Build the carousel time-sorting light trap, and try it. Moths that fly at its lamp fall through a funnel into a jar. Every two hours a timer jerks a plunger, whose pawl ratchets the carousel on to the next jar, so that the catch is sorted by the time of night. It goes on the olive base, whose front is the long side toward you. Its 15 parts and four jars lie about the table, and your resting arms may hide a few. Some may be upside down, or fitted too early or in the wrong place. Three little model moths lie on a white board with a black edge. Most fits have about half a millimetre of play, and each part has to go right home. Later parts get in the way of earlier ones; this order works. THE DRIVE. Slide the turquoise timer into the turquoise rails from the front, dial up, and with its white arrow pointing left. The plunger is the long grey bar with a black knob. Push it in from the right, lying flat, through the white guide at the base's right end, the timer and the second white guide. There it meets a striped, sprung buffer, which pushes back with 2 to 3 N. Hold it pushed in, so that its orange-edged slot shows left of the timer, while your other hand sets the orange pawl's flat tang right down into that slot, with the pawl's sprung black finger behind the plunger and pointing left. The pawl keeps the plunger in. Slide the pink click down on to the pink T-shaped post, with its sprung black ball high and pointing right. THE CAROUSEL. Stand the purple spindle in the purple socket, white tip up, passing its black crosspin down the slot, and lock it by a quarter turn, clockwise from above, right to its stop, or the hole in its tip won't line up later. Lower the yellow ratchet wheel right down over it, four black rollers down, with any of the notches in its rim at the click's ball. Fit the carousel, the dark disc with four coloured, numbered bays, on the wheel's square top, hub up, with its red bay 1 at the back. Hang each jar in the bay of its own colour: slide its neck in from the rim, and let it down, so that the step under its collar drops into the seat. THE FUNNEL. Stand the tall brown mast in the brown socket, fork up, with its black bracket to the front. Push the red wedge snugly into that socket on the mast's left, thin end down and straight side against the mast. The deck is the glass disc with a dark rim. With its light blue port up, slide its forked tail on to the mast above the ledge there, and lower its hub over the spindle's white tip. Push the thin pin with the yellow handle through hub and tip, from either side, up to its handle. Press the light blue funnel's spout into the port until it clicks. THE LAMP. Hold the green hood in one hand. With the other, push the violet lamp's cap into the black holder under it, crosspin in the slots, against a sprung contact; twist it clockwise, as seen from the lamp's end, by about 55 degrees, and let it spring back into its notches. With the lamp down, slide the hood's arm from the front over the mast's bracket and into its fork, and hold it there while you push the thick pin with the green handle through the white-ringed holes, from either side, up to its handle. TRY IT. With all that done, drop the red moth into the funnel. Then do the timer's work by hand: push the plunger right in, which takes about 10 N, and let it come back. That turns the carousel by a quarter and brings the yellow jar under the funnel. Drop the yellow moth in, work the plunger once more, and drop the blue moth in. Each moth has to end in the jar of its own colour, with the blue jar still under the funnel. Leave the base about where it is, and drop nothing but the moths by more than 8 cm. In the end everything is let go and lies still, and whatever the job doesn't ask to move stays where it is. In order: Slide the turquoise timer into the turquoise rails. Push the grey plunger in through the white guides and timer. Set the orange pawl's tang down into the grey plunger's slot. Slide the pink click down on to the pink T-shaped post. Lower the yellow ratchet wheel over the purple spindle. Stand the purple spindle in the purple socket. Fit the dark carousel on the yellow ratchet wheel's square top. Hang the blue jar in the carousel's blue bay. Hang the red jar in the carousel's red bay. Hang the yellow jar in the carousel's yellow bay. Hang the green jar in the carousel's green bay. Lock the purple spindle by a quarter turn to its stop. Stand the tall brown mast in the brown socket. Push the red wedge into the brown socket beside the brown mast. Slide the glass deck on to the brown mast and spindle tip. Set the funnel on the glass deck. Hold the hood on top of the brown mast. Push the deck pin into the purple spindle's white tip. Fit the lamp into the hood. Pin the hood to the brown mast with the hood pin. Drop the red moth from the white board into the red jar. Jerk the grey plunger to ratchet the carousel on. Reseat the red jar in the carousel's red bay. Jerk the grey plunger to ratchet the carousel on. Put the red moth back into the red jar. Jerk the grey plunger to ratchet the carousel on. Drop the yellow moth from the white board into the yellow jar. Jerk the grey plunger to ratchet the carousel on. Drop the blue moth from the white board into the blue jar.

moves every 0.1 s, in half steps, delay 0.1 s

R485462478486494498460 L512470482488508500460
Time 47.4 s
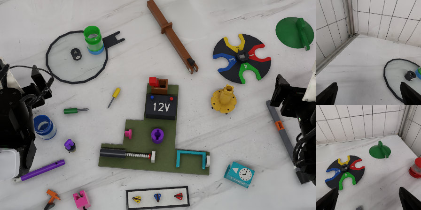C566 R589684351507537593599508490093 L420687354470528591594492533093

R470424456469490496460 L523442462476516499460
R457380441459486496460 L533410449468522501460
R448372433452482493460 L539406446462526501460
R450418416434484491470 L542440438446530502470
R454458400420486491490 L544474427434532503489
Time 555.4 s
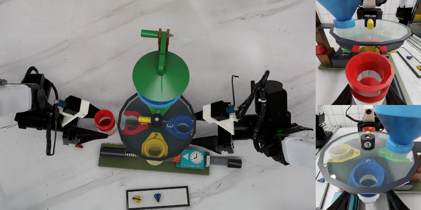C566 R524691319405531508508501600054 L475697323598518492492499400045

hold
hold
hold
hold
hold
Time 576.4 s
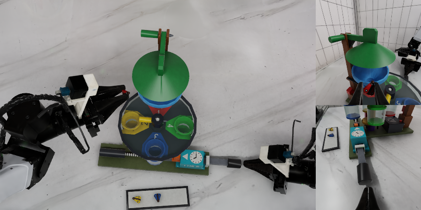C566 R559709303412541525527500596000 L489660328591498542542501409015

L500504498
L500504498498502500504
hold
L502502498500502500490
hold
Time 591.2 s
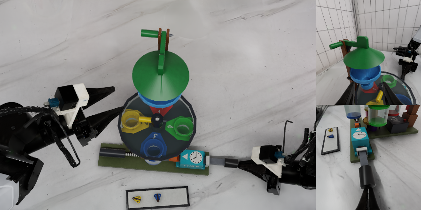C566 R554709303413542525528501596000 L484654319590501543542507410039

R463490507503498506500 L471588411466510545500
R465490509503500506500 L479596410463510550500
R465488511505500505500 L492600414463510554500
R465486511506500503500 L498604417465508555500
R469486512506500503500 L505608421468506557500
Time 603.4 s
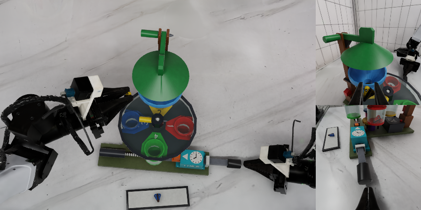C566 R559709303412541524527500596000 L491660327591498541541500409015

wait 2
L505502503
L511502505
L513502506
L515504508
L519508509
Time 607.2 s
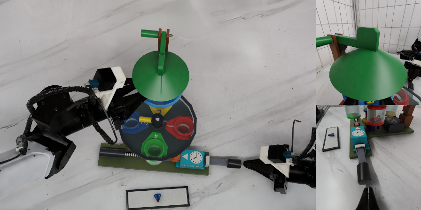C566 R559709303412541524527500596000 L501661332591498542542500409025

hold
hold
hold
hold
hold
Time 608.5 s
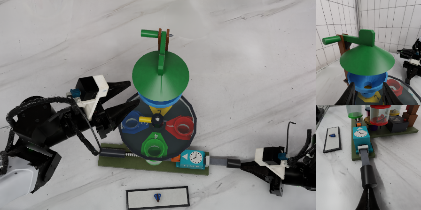C566 R556709302412542524527501596000 L492656324589498546546502411040

R467490513 L478544418462470530500
R465488511503498504500 L479566422452464535500
R461488512503496506500 L472580429447458538500
R463486513505498505500 L465582436445454542500
R465486513505500505500 L459568439449452541500
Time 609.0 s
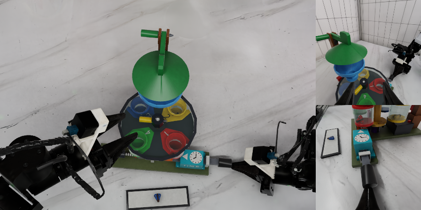C566 R550710302412542523527502596000 L493655304582516555556495417040

R466486515506500503500 L453554440455448541500
R468484517506500503500 L449554441459444538500
R472484516506500503500 L444560443461442540500
R480482515508500503500 L443566454465440539500
R488482514510500503500 L448568463471440536500
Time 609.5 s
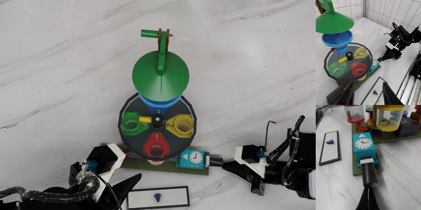C566 R546710302413543523528505596000 L494659285567545559570489429040

R504482512513500504500 L458576472478444531500
R518482512513498504500 L465576479484448527500
R534482509513498504500 L476572487490456518500
R543480506511496505500 L489566493493464511500
R542482498511492505500 L499566496495470507500
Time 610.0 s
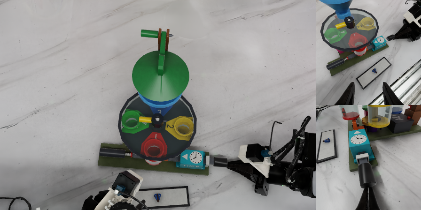C566 R551710304414543527532504595000 L495676277542564564585497447040

R538486486507490505500 L505564495496476503500
R530488482505490505500 L513568492496480503500
R524488483505490505500 L515570492497482505500
R510488484505490505500 L504550497499484504500
R500488488505492503500 L502544500499486504500
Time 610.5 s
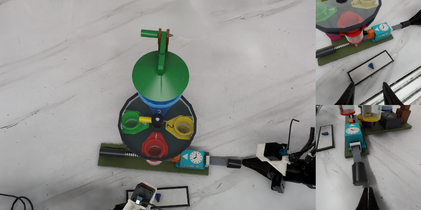C566 R559710304414543527530502595000 L501689275533569565590499456040

R495488491505494503500 L502538500500488502500
R495488497 L502540498501490504500
R498490500 L500534498501492504500
R498490502 L495524507501494504500
R499490504 L494520513501494504500
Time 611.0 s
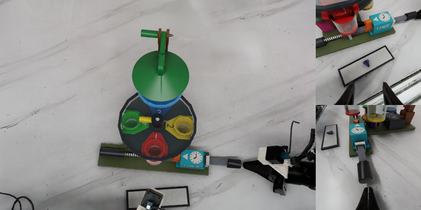C566 R559710302413543524527501596000 L504696273531570565591497459040

R499492504 L490520516503496506500
R501494504 L486524518501496508500
R501496504 L483526521501496510500
R501496504 L481528521502496512500
L478528519502498514500
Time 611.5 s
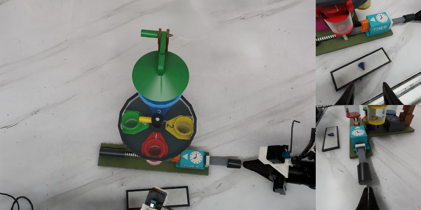C566 R559709303412541525527500596000 L507698274532569565592494461040

L476524516502500514500
L474518514502500514500
L473516510502500514500
L473514510502498514500
L471514510502498514500
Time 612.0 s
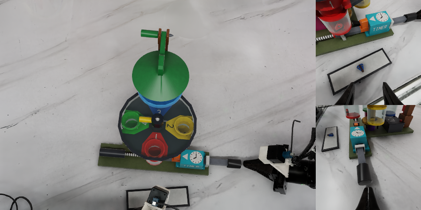C566 R559709303412541525527500596000 L508699275533569565592494461040

L471514510502498514500
L471514508502498514500
L477510505501500510500
L486506504503500508500
L492502503
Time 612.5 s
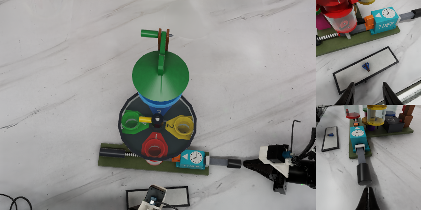C566 R559709303412541525527500596000 L504701276529570565592499461040

hold
L502496502
L502496502
L502496502
L502496502
L502496502
L502496502
L502496502
L502498500
hold
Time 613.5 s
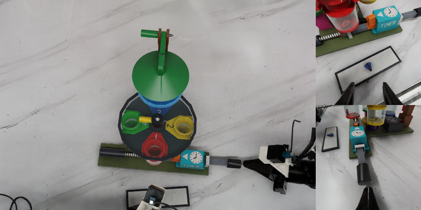C566 R559709303412541525528500596000 L504701276528570566592500461040

hold
L508514517500498498500
L513526533
L513528535500496498500
L514530528
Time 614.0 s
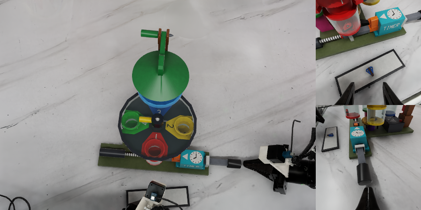C566 R559709303412541525528500596000 L504704281525569568593501464040

L519526520
L516524516497504496500
L516524512495504497500
L515522508495504497500
L513524506495504497500
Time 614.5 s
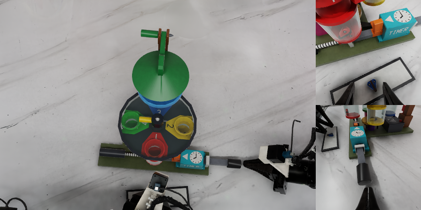C566 R559709303412541525528500596000 L506707285525568569593502464040

L510522503495504497500
L508524499494504497490
L508524497493504495490
L505524495493502495494
L505520493494502497500
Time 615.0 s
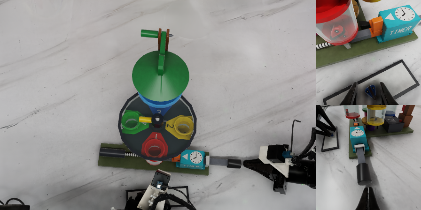C566 R559709303412541525528500596000 L507710286525568569593502464031

L505514493494502497500
L505510493494502497500
L503510494494502497500
L503510494494502497500
L503510494494502497500
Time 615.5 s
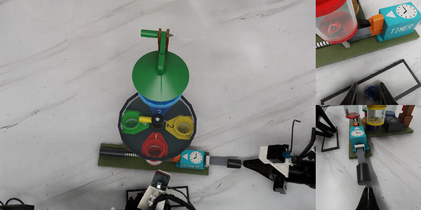C566 R559709303412541525528500596000 L507710286526568569593501464031

L501510494494502499500
L499510496
L497510496
L497510494
L495508495
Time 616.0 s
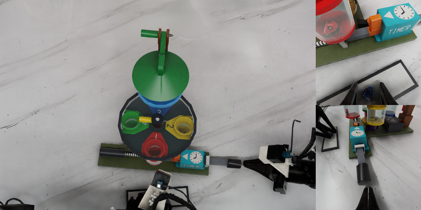C566 R559709303412541525528500596000 L508710286527568568593499464031

L495508495496502503478
L495508497498502502478
L497508494496502503489
L497508494496502503495
L497508494496502503495
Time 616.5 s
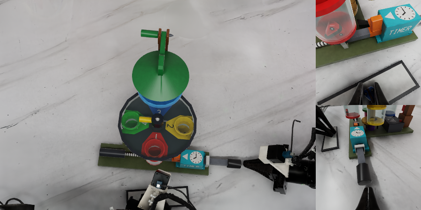C566 R559709303412541525528500596000 L508710287527568569593499464015

L497508494496502503494
L497508494
L497508494496502503504
L497508494
L497508494
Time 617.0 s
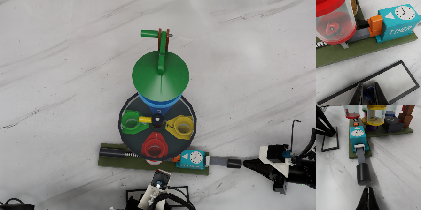C566 R559709303412541525528500596000 L508710287527568569593499464015

L497508494496502503490
L497508494496502503504
L497508494
L497508494
L497472496
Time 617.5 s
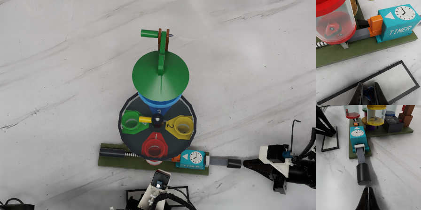C566 R559709303412541525528500596000 L508710287527568569593499464015

L500434498498502500500
L490396503501504496500
L484364512507504491500
L467350521512508488500
L451352523517510492500
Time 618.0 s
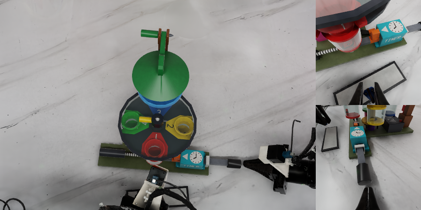C566 R559709303412541525528500596000 L505695287532568566592494461015

L441358523520512495500
L437362523520514497500
L441370537523520495500
L448374548527526488500
L464398558532532483500
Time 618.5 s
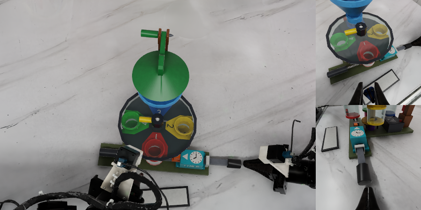C566 R559709303412541525528500596000 L493671293543558569588490453015

L482424559534538483500
L504450558538544483500
L523448559539548476500
L534444558544552470500
L538432557547552463500
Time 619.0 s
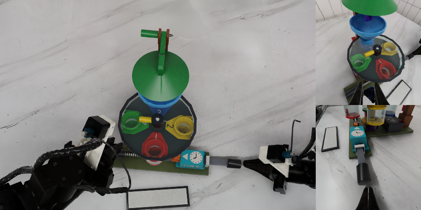C566 R559709303412541525528500596000 L485669307557547567579490440015

L542424557551554460500
L542418557553554460500
L540412553555552462500
L536408543556546464500
L531408532554540466500
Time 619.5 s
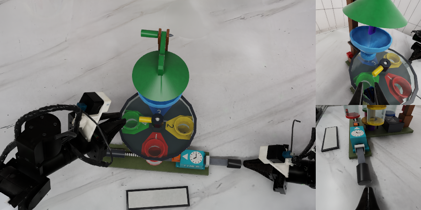C566 R559709303412541525528500596000 L488672321577530556562485423014

L525406517551530473500
L518416514545524477500
L514424512540520480500
L508438517534516483500
L507442519532512483500
